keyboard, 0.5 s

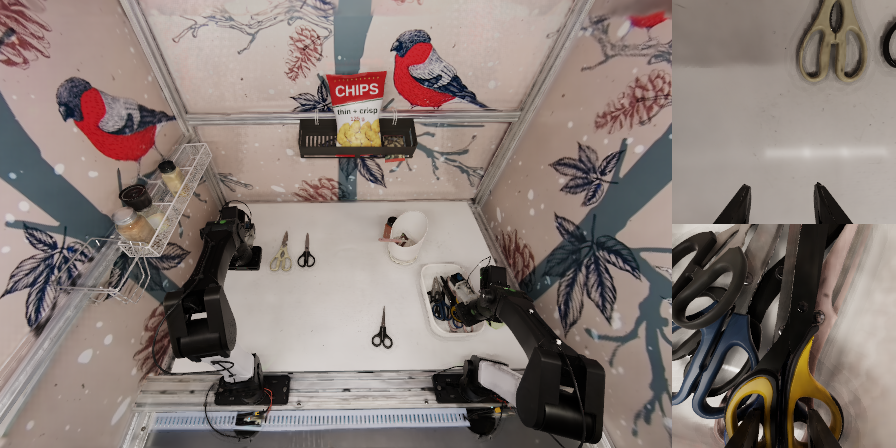R 403 845 351, -4 96 26, 94 -6 35, 28. L -274 746 465, 0 98 20, 100 0 0, 38. Camera 883, 0 76 65, 100 0 0

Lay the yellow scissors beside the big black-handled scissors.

R> s1 x1
